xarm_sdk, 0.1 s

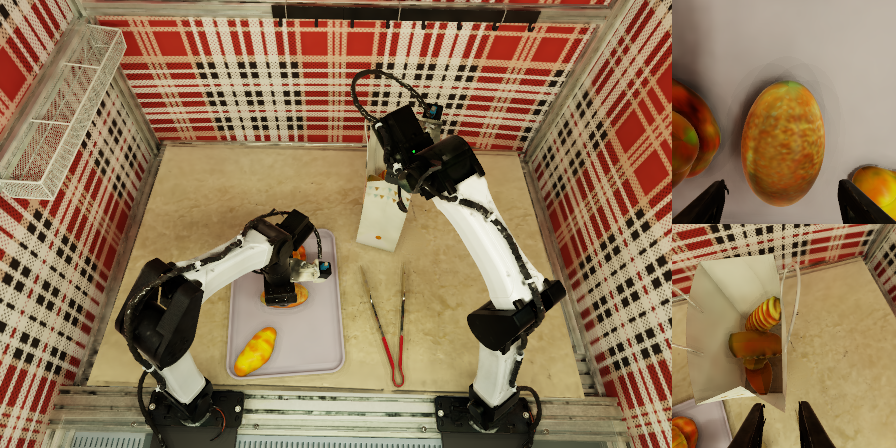R 395 -141 350, 67 -20 -72, -29 -96 0, 22. L 258 140 65, 2 0 -100, -99 -16 -2, 74. Camera -125 15 970, 53 0 -85, 2 -100 1
right.set_servo_cartesian([395.1, -140.6, 349.9, 180.0, -44.4, -16.6])
right.set_gripper_position(195)
left.set_servo_cartesian([257.9, 139.7, 64.6, -178.7, -0.2, -80.8])
left.set_gripper_position(665)

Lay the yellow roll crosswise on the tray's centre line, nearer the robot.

right.set_servo_cartesian([395.1, -140.6, 349.9, 179.9, -44.3, -16.6])
right.set_gripper_position(202)
left.set_servo_cartesian([226.8, 150.7, 80.3, -180.0, 0.7, -67.5])
left.set_gripper_position(671)
